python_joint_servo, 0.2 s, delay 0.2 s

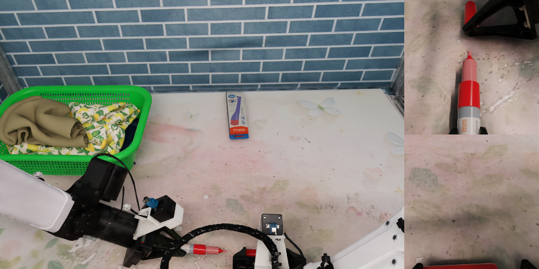R joints 71 94 25 -4 58 68, 211 -134 19, 85 -14 -51, -14 -99 4, 72. L joints -28 109 42 9 54 53, 237 21 17, -12 -86 -50, -99 14 1, 16. Camera -65 -24 571, 74 -2 -67, -6 -100 -4
right.servo_j([1.231, 1.649, 0.439, -0.065, 1.014, 1.178])
right.gripper.move(0.072)
left.servo_j([-0.484, 1.909, 0.725, 0.156, 0.949, 0.930])
left.gripper.move(0.016)

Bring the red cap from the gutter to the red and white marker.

right.servo_j([1.256, 1.540, 0.437, 0.005, 1.126, 1.096])
right.gripper.move(0.051)
left.gripper.move(0.000)
